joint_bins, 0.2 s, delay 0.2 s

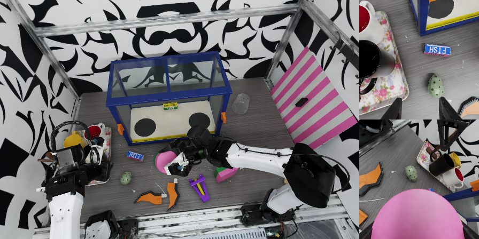R joints 49 88 49 4 -34 -66, 201 69 166, 2 88 -47, 72 31 62, 86. L joints 11 46 43 -54 15 23, 216 304 169, 55 -15 -82, -26 -96 0, 43. Camera -93 30 889, 56 -4 -83, -10 -99 -3

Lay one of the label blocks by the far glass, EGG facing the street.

125 105 104 135 115 107 119 128 128 128 128 128 128 115
